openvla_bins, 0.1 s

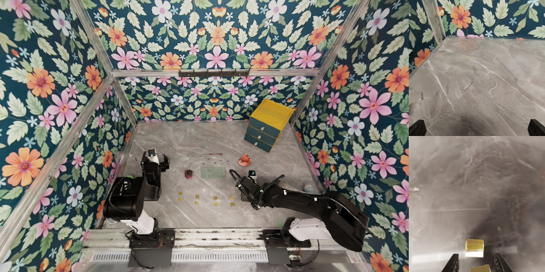R 231 303 878, 4 25 97, 99 8 -6, 32. L -273 121 936, -21 -56 80, 98 -12 17, 92. Camera 906, -1 -63 -78

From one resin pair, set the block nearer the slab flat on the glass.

128 128 128 128 128 128 86 128 128 128 128 128 128 255
